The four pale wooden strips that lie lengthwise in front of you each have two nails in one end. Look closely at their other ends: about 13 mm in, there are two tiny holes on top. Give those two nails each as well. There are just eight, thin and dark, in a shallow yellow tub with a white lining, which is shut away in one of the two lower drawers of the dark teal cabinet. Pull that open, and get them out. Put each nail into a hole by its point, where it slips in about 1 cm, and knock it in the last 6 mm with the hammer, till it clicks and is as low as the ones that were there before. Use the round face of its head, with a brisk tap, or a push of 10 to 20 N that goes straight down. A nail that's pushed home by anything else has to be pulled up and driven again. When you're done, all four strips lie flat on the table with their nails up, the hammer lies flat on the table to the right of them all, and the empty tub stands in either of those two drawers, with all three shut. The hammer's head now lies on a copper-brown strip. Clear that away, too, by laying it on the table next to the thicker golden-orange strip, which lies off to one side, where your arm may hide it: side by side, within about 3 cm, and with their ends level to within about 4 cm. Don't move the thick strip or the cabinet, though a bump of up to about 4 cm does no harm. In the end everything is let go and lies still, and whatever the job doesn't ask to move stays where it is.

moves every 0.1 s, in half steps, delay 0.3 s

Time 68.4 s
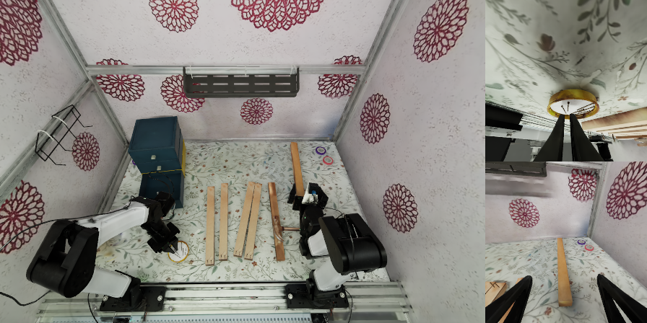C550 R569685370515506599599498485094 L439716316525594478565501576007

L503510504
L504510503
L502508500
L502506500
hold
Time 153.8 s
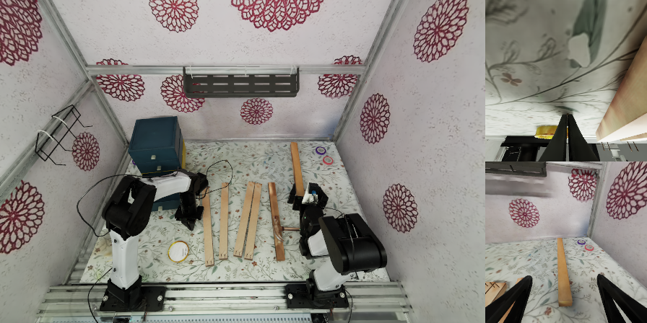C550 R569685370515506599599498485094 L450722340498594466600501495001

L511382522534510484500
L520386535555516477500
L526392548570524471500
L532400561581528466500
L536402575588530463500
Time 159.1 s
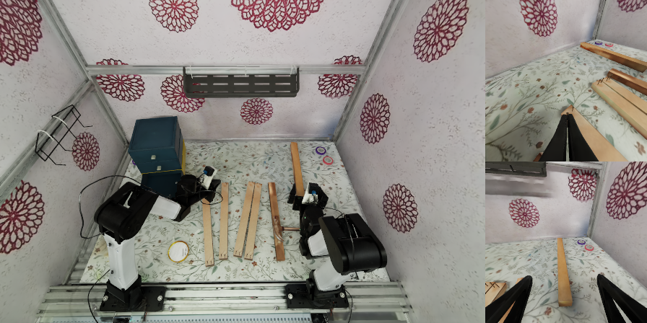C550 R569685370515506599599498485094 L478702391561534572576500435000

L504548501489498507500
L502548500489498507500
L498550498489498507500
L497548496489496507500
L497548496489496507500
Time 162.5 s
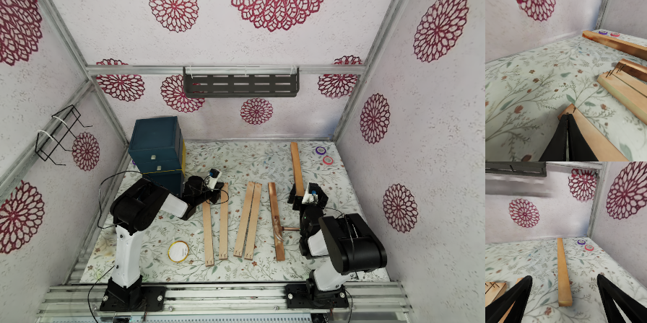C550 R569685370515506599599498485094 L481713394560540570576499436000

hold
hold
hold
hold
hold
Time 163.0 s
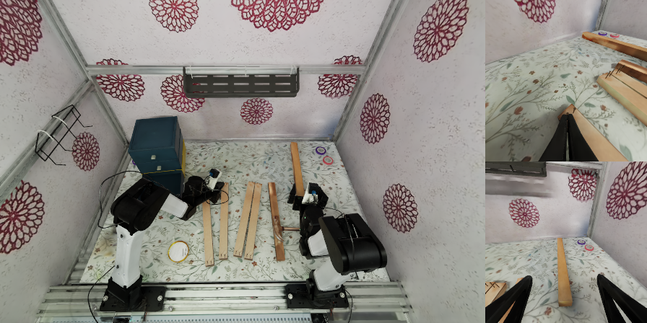C550 R569685370515506599599498485094 L481713394560539570576499435000

hold
L498502498500500500514
L498502498500500500508
L498502498498500500505
L498504498
L498506498
L498506498
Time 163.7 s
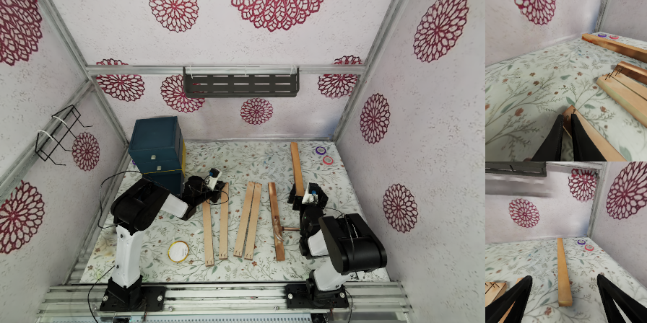C550 R569685370515506599599498485094 L481712395560538571576499435009

L498504498
L491498491
L486492484
L483470480
L483446480
L483422478500500500500
L483404480500500500500
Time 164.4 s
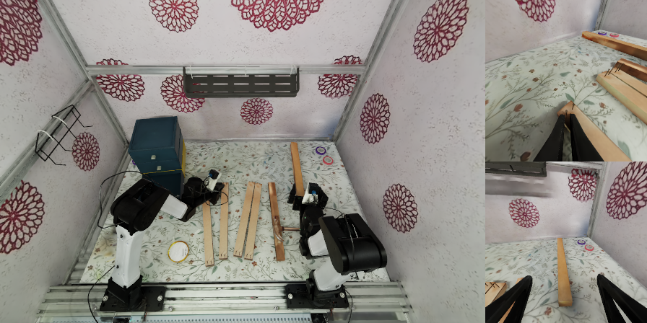C550 R569685370515506599599498485094 L480713393560539570576499436007

L470422452479490505500
L458450424458480513500
L439488383427468521500
L428516355406458528500
L417536334391452534500
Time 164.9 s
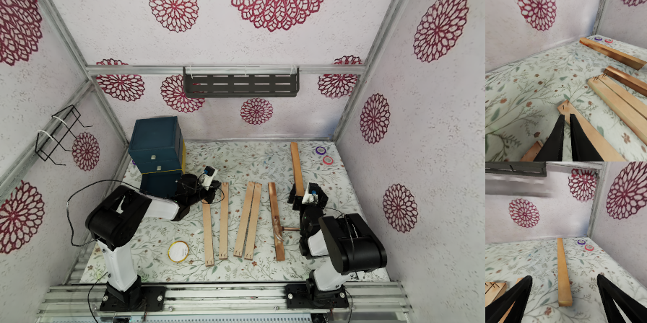C550 R569685370515506599599498485094 L477700387558542569578497437007

L408540324384448537500
L401534317382446539500
L396528307380444541500
L397518301380446541500
L400508295382446541500
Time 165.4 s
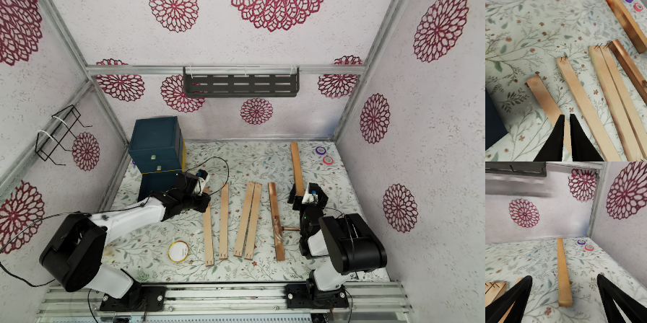C550 R569685370515506599599498485094 L467699362537580547591481462007

L410508309390452536500
L421508322397456533500
L445516370424468522500
L462524408448476515500
L476538438466486510500
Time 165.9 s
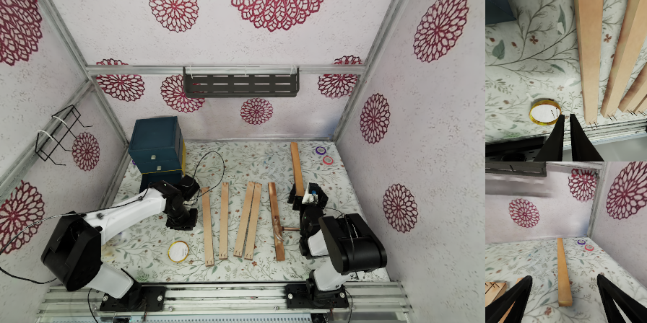C550 R569685370515506599599498485094 L451705331510599494599490502007

L485546460479490505500
L491532479488494502500
L496512487492494501500
L497496494494496499500
L495492489492496501500
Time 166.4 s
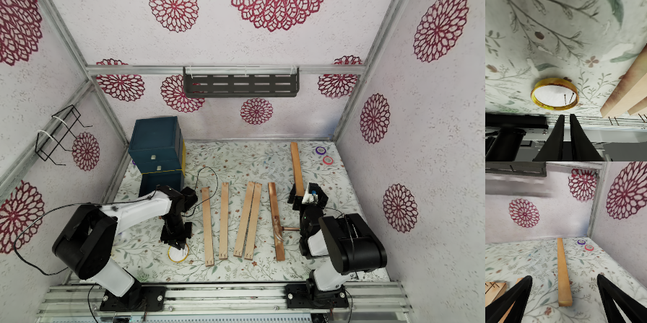C550 R569685370515506599599498485094 L445713317504595470599501514007

L492492487492496501500
L492492485490496501500
L492492485492496503500
L494492485492498503500
L495494489494500501500
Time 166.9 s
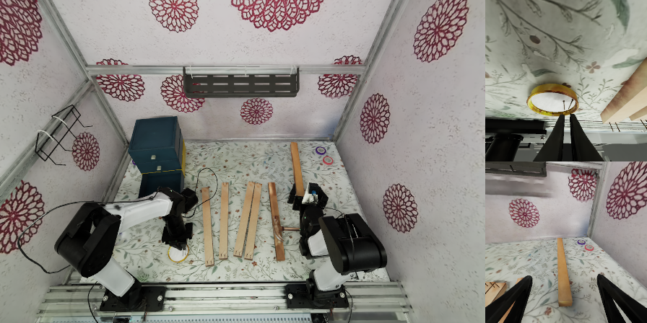C550 R569685370515506599599498485094 L446715318505595471599500515007

L497496494
hold
hold
hold
hold
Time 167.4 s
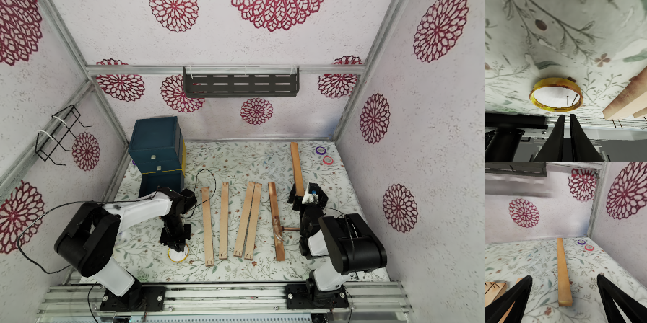C550 R569685370515506599599498485094 L445714316505594467599501517007

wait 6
L502508502
L502516502
L502522502
L500522500
L499526496
L497526494
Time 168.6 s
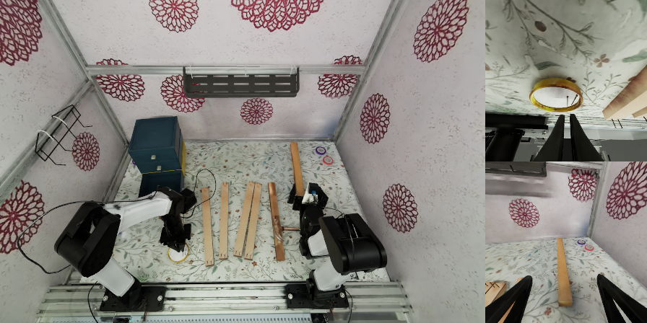C550 R569685370515506599599498485094 L445714316505594467599501516007

L497530494
L499526496
L499520496
L499514496
L497510494
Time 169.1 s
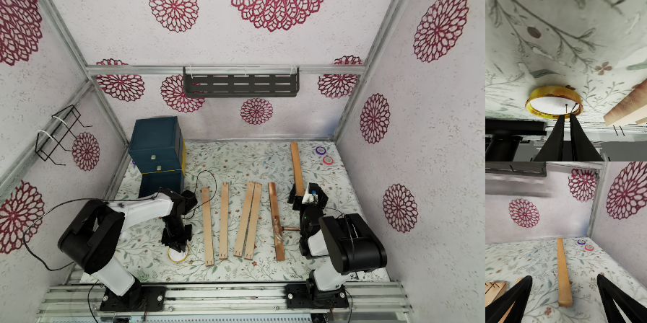C550 R569685370515506599599498485094 L445717317505594467599500516007

L495510491
L497508494
L499506496
hold
hold
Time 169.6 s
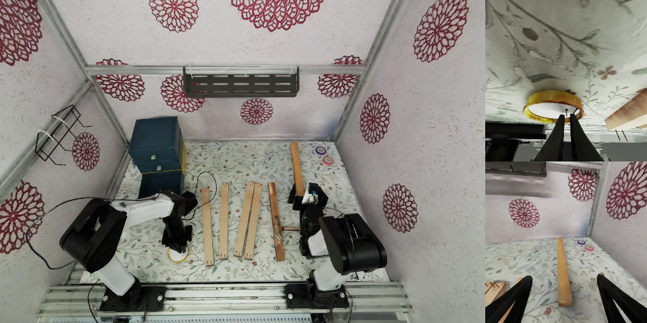C550 R569685370515506599599498485094 L445719316505594467599500516007

L500506500
L500510500
L500510498
L500506500
L500504500
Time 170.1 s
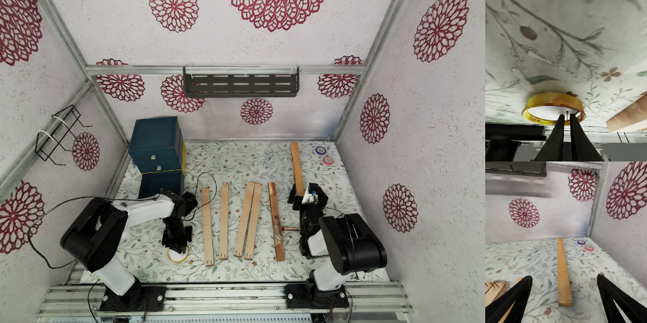C550 R569685370515506599599498485094 L445719316505594467599501516007

L500504500
L500504500
L500504500
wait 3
L500504500502500500493
L500504500502500500493
hold
L498504502
L496504501
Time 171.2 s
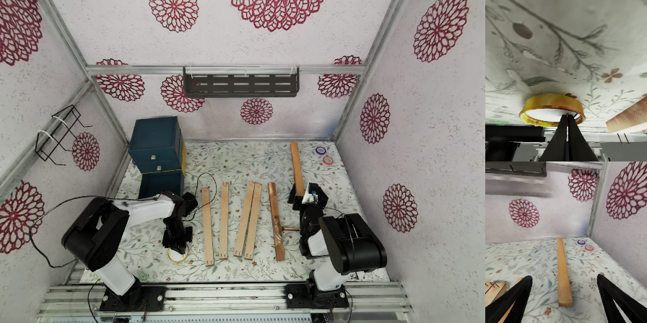C550 R569685370515506599599498485094 L445720316506594466599500517000

L496504501
L496504501
L496504501
L496504501
L498480502
L498458502
L497430504
L497404506
L500398516516502502500
L498404518524504503500
L496414530540506505500
L500418544554508505500
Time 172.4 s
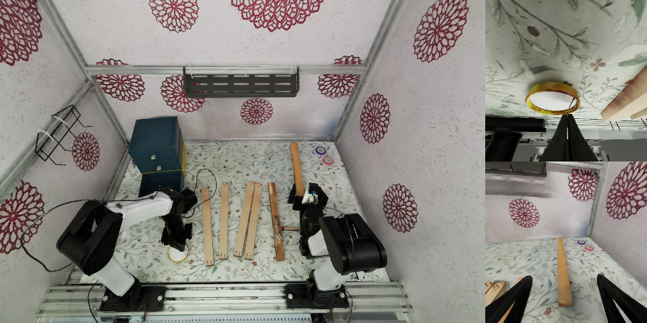C550 R569685370515506599599498485094 L446713318507595468599499517000

L504418561564508504500
L506418573572506503500
L509418584576506502500
L512416590581506501500
L514414595581506499500
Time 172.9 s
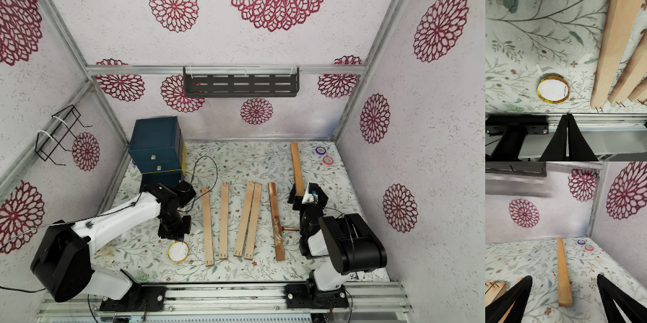C550 R569685370515506599599498485094 L448699325506600496599494509000

L514414595583506499500
L513422597585506497500
L513428597585508499500
L515436601587508497500
L522434608589508496500
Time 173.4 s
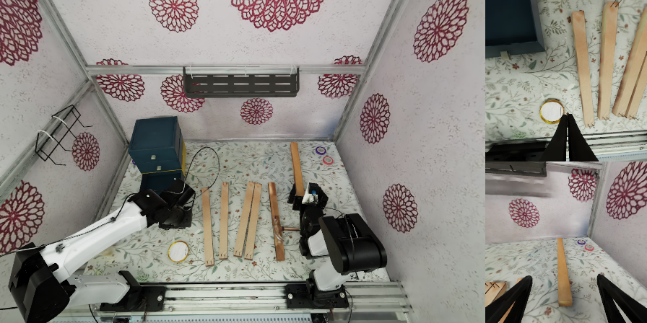C550 R569685370515506599599498485094 L450689337507594533600492501000

L526434610592508494500
L531428615594510492500
L533420617596510488500
L535412618599510487500
L532414611593508486500
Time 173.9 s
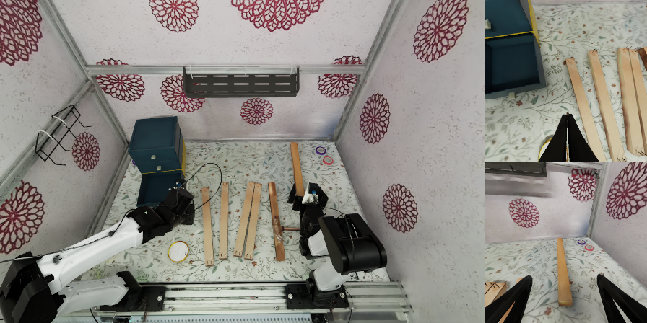C550 R569685370515506599599498485094 L452689351510574567599496490000

L527414602587506485500
L523422586571504485500
L521430571556502485500
L519452557538500485500
L518478547526500485500
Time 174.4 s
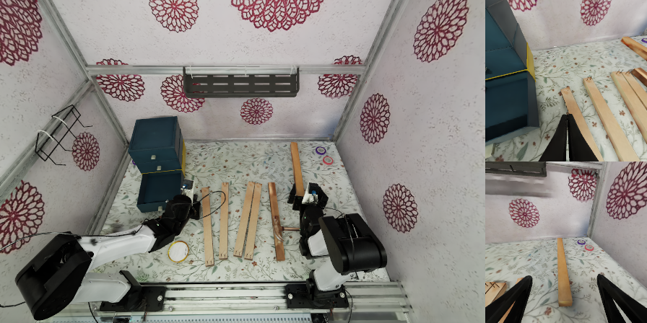C550 R569685370515506599599498485094 L456691366517545588598502480000

L515502540516500488500
L513512540511500489500
L513512540510500489500
L515508542510500489500
L519492543512500487500
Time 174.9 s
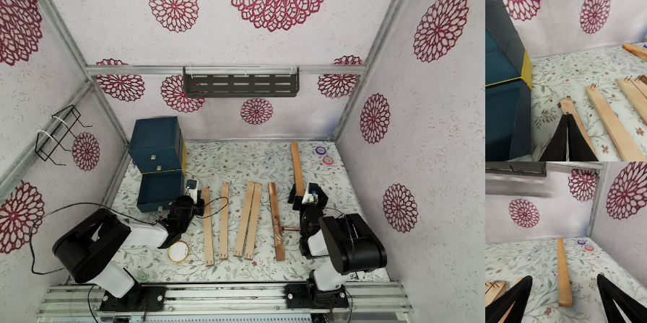C550 R569685370515506599599498485094 L457698373517538591598504480000

L521480541512500487500
L519474541512500485500
L517476539512498487500
L514472534512498487500
L513470526511498489500
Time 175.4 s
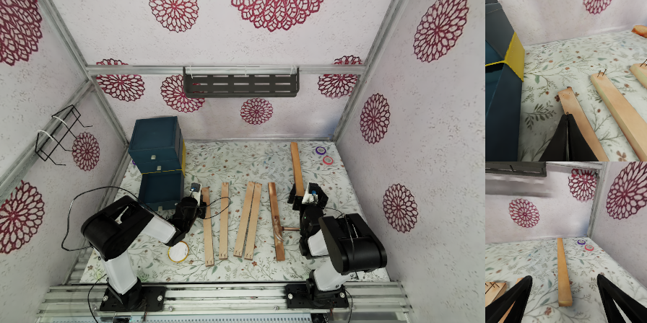C550 R569685370515506599599498485094 L458710376517544588598505479000

L509470521509498491500
L507470521509498491500
L507470521509498491500
L507470521509498491500
L508472517509498491500
L506478513507498493500
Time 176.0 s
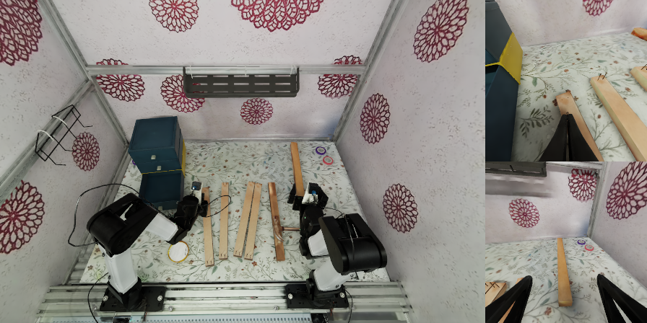C550 R569685370515506599599498485094 L459710378517542589598503479000

L503484506505500495500
L501488504
L502490502
L502492502
L502494500
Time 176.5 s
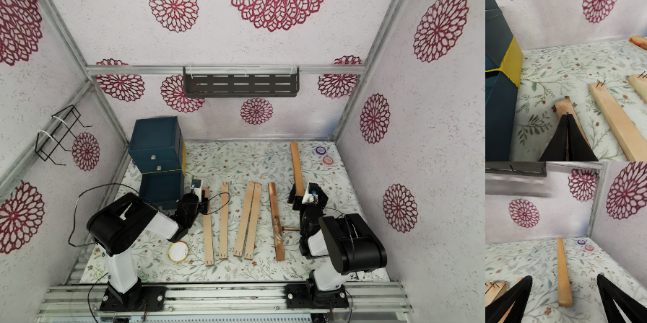C550 R569685370515506599599498485094 L459708380518539590598500480000

L502494500
L502494500
L502494500
L500496500
L500496500
L500496500
L500496500
L500496500
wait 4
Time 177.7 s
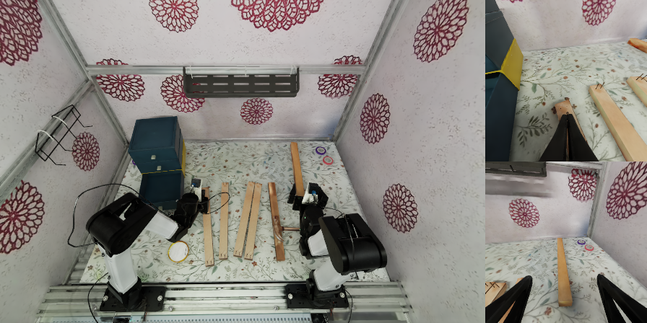C550 R569685370515506599599498485094 L460707381519539590598500480000

L501502508
L502504514
L502506516
L502514516
L500524514
L500530512495500505500
L499532510495500505500
L499530510495500505500
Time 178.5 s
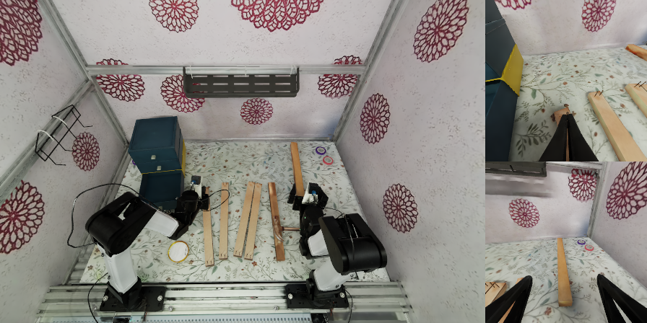C550 R569685370515506599599498485094 L460704384519536591598498480000

L499526508495500505500
L497522506495500505500
L498524500495500505500
L496528497495500505500
L496528497495502505500
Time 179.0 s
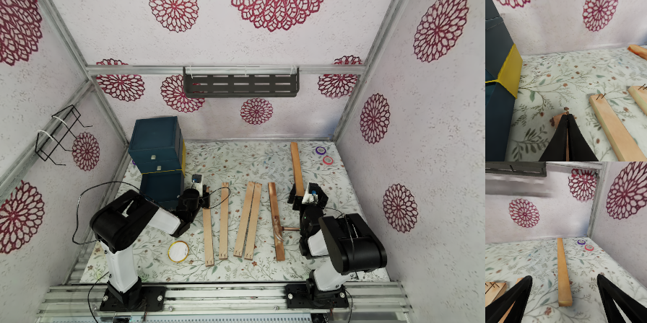C550 R569685370515506599599498485094 L461705386519536591598498481000

L496528497495502505500
L496524497495500505500
L498512498
L500504500
hold
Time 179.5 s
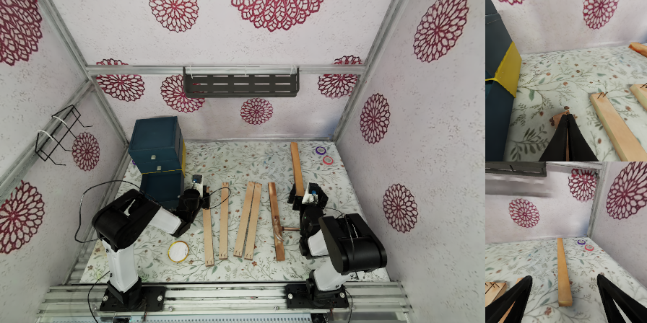C550 R569685370515506599599498485094 L461707386519537591598499480000

hold
L502504502
L503504504
L503504506
L503504508
L503504508
L501504508
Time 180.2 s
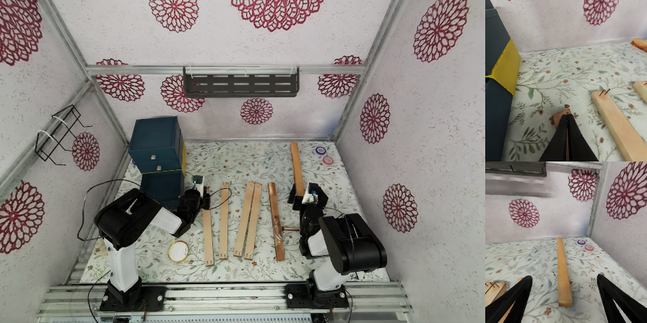C550 R569685370515506599599498485094 L461709386518538591598500480000

L499504506
L499504506
L499504504
L497508504
L498514502
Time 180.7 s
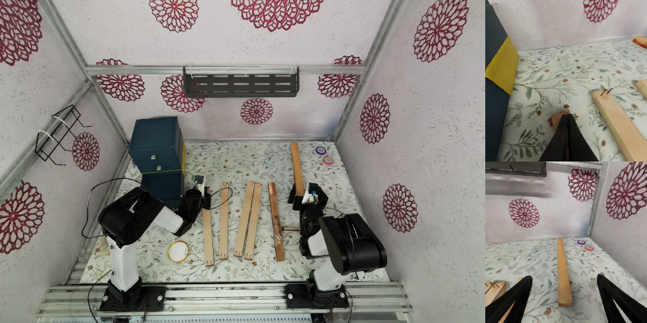C550 R569685370515506599599498485094 L461710387518539590598500480000

L496518501
L498516500
L498506500
hold
hold
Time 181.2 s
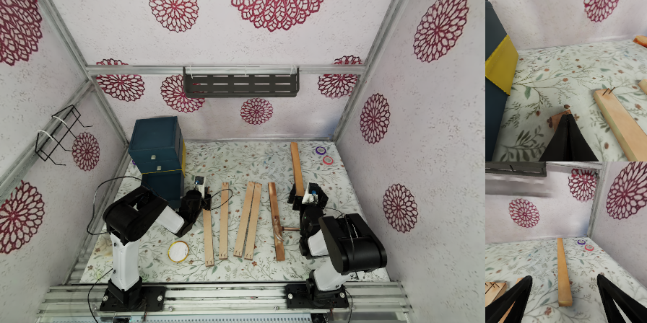C550 R569685370515506599599498485094 L461713387518539591598500480000

hold
L498498502500500498518
L498498502500500498518
L498498500500500498513
hold
hold
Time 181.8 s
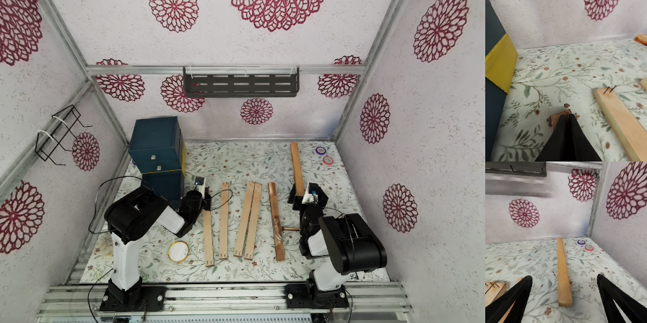C550 R569685370515506599599498485094 L461713387518539590598500480011

hold
L497494490
L497488479
L495468473
L496446471
L496426469498500500500
L497422461494500501500
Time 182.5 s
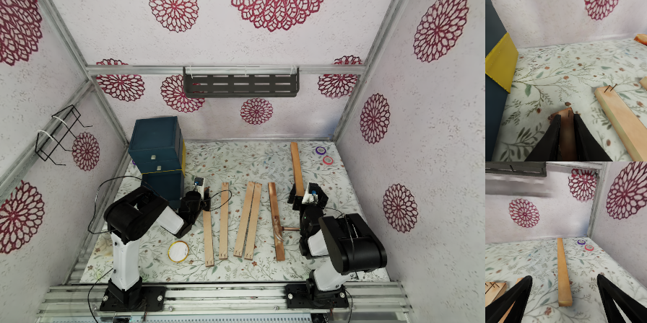C550 R569685370515506599599498485094 L460713386518539590598500480018

L490452426465496505500
L480486394436492510500
L465520356401488517500
L454542330378486522500
L444560301359486526500
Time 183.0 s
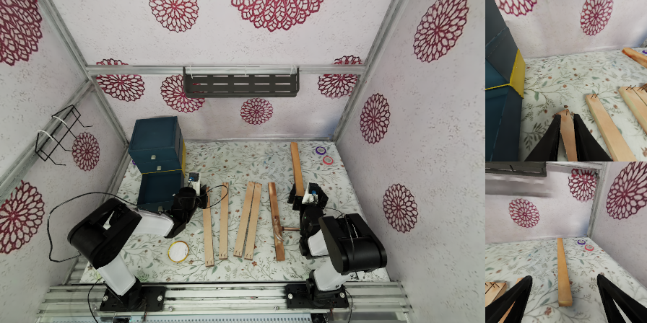C550 R569685370515506599599498485094 L460697380520540589598497479018

L436566268343486528500
L429554243333486528500
L427534228329484528500
L428528234337484527500
L429526246345484528500
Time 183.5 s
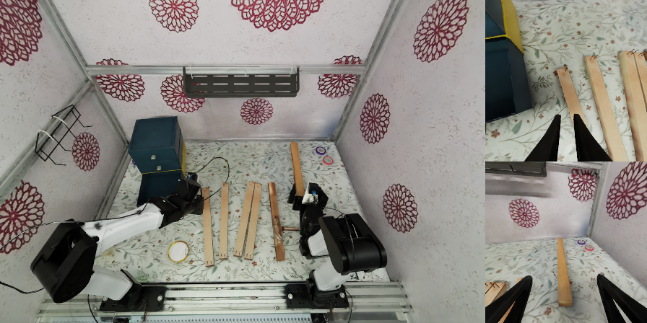C550 R569685370515506599599498485094 L457699360513582556599493487018

L437528302384486523500
L456526361421490518500
L473532414454494510500
L478546441470496510500
L481532457479496507500
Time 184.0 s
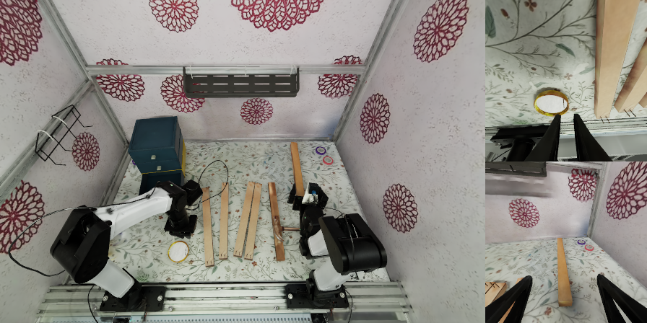C550 R569685370515506599599498485094 L449708326502598483600497496018

L486514472487496506500
L489498478489498505500
L485494476489498507500
L484494472487498508500
L484494472487498508500
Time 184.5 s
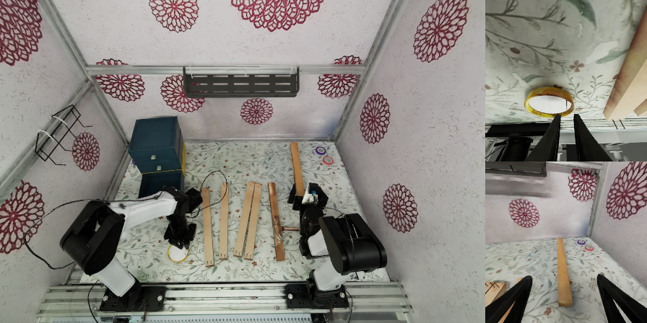C550 R569685370515506599599498485094 L448714319501596472600498498018

L484494472487498508500
L485494474489498509500
L486496480491498507500
L492498487494498503500
L497498494
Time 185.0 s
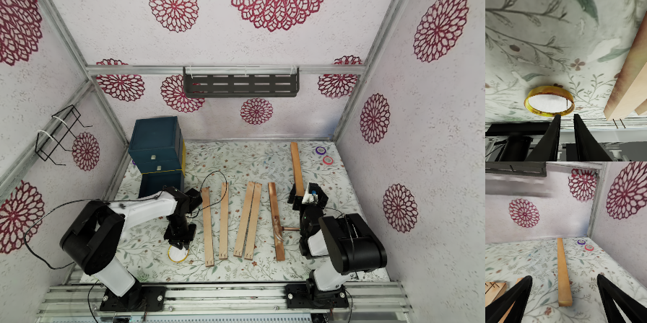C550 R569685370515506599599498485094 L447714318501595470600499498018

hold
hold
hold
hold
L500510502
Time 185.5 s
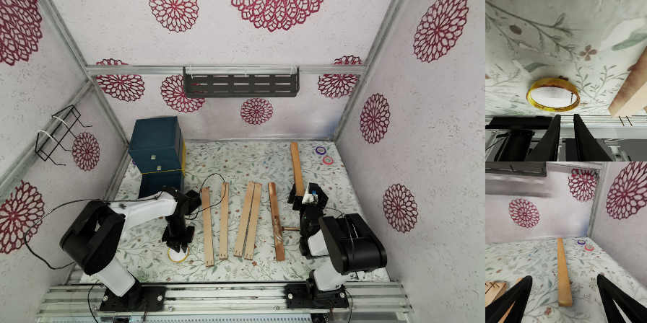C550 R569685370515506599599498485094 L446714316499594466600501499018

L500516502
L499522504
L503520506
L505520509
L505520511506502497500
L505522509504502499500
L505518509504502499500
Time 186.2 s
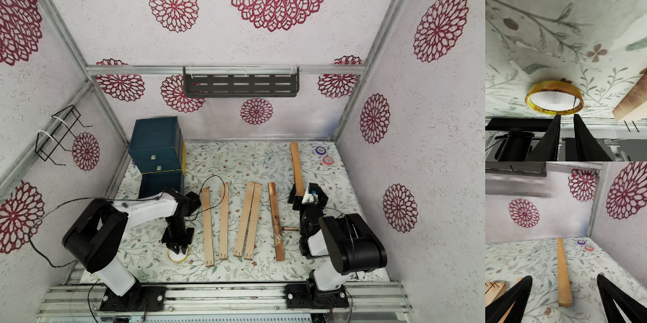C550 R569685370515506599599498485094 L445716315498594465600502500018

L507512511504502499500
L505508509506502497500
L505506509506502497500
L505504507
L505502509
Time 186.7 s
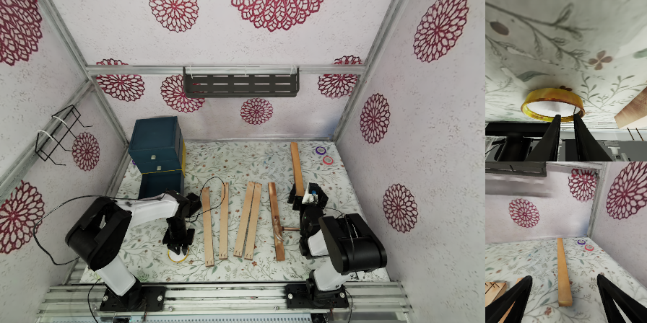C550 R569685370515506599599498485094 L445718315498594465600502500018

L505502509
L503500506
hold
hold
hold
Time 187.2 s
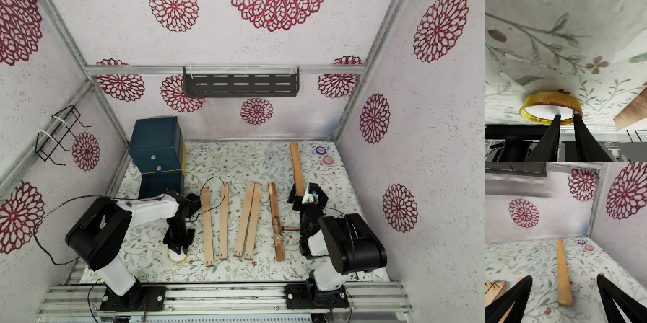C550 R569685370515506599599498485094 L445719316499594466600501500018

hold
L500504500
L500510500
L500508500
L500506500
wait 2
